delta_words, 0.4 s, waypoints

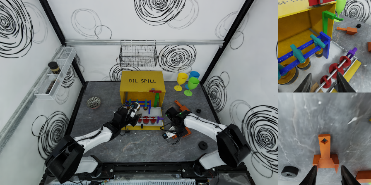R 280 840 344, 22 97 12, -40 -2 92, 44. L 1 738 430, 61 43 67, 74 -1 -67, 43. Camera 901, 1 77 64, 100 -1 0

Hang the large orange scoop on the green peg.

R right 4 down 2 near 4 tipnear 1 tipright 1 open 1 L left 1 up 1 tipaway 0 close 1
